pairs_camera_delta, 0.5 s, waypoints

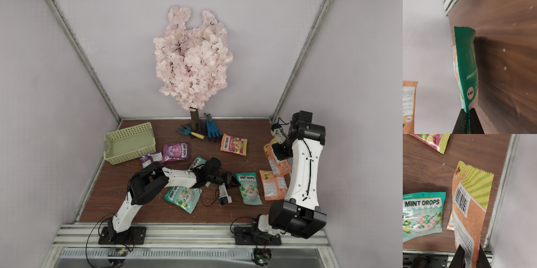R 346 89 707, 13 39 91, 96 -27 -2, 12. L 186 258 826, 92 34 20, -36 52 78, 4. Camera 871, -2 -65 -76

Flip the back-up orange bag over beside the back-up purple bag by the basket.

R: position x=+0 y=+0 z=+0 rotation rx=+0.1 ry=+0.0 rz=+0.0 grip=-12 | L: position x=-12 y=+33 z=+34 rotation rx=-3.1 ry=-5.0 rz=+2.7 grip=+17
